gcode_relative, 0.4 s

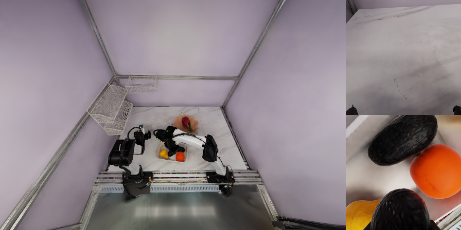R 166 53 109, -7 -11 -99, -73 -67 12, 48. L 366 327 60, 90 13 -42, 10 -99 -8, 93. Camera -130 68 890, 64 -2 -77, -1 -100 2

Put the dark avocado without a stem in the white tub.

T1 G91 G1 X-1.3 Y0.7 Z-11.7 A-0.9 B0.5 C0.7 S42.6
